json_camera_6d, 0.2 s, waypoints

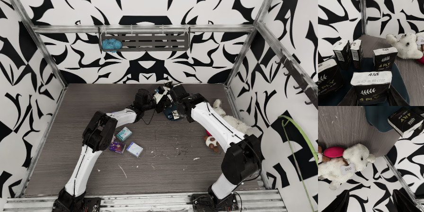R 181 14 842, 44 0 90, -30 -94 15, 62. L 55 -30 999, 88 -19 43, 43 71 -56, 38. Camera 879, 2 -61 -79
{"right": {"position": [0.181, 0.014, 0.842], "rotation": [-0.846, 0.339, 0.412, -0.305, -0.941, 0.149], "gripper": 0.062}, "left": {"position": [0.055, -0.030, 0.999], "rotation": [0.198, -0.682, -0.704, 0.427, 0.706, -0.565], "gripper": 0.038}}

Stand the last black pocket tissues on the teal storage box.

{"right": {"position": [0.181, 0.014, 0.842], "rotation": [-0.846, 0.338, 0.412, -0.304, -0.941, 0.148], "gripper": 0.062}, "left": {"position": [0.060, -0.038, 0.990], "rotation": [0.181, -0.657, -0.732, 0.425, 0.723, -0.544], "gripper": 0.032}}
